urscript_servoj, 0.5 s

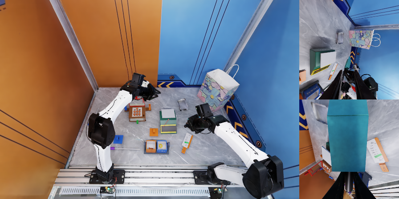R joints 17 71 53 -45 -9 81, 278 -195 149, 40 28 -87, -78 -39 -48, 18. L joints -23 111 104 -35 39 -60, 434 7 272, 30 -80 -52, 16 -49 86, 27. Camera -124 54 879, 64 1 -76, 1 -100 0
servoj([0.2969, 1.2400, 0.9320, -0.7849, -0.1540, 1.4186]) # right
rq_move(206) # right
servoj([-0.4031, 1.9308, 1.8168, -0.6044, 0.6786, -1.0471]) # left
rq_move(180) # left

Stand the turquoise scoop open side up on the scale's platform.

servoj([0.5167, 1.2496, 1.0112, -0.2320, -0.2783, 1.6782]) # right
rq_move(255) # right
servoj([-0.4237, 1.8547, 1.6586, -0.2261, 0.8963, -1.4014]) # left
rq_move(181) # left
